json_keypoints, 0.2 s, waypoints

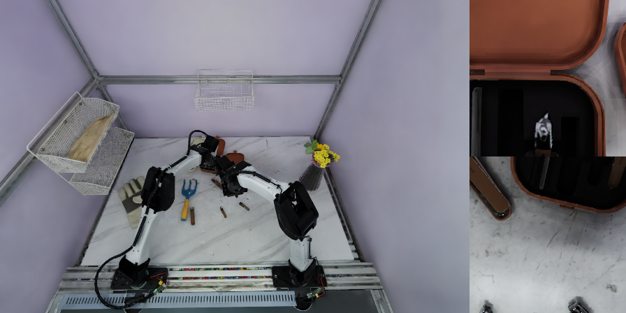R 330 -57 77, 26 4 -97, 19 -98 1, 16. L 530 55 25, 45 -10 -89, -22 -97 -1, 10. Camera -119 -56 883, 63 -1 -78, -1 -100 0
{"right": {"points": [299.2, -60.8, 192.8, 326.6, -38.9, 76.6, 333.2, -74.1, 77.1]}, "left": {"points": [476.0, 66.9, 131.8, 526.2, 40.5, 25.0, 533.0, 69.9, 25.2]}}

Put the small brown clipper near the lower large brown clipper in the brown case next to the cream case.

{"right": {"points": [265.2, -48.4, 196.5, 293.1, -22.2, 81.4, 303.3, -55.7, 81.6]}, "left": {"points": [476.0, 66.9, 131.8, 527.5, 45.4, 25.0, 531.9, 64.9, 25.2]}}
